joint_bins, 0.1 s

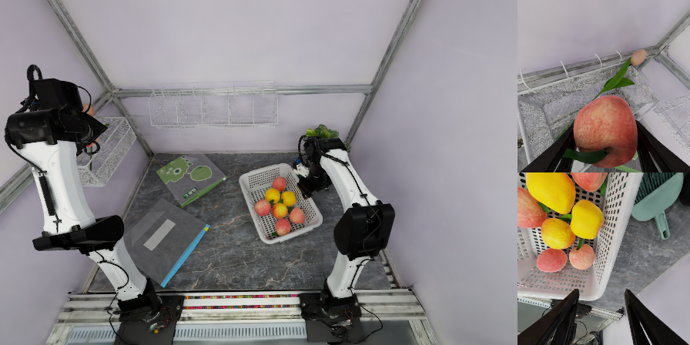R joints 6 108 106 -88 4 -25, 349 -273 174, 1 -4 -100, 50 -86 4, 64. L joints 11 115 160 -85 -30 -40, 406 474 425, 54 61 -57, 83 -51 24, 65. Camera -52 -61 791, 64 -1 -77, -2 -100 0

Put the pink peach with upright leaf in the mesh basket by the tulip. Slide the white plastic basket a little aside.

134 127 127 127 132 111 205 129 131 127 128 130 125 170
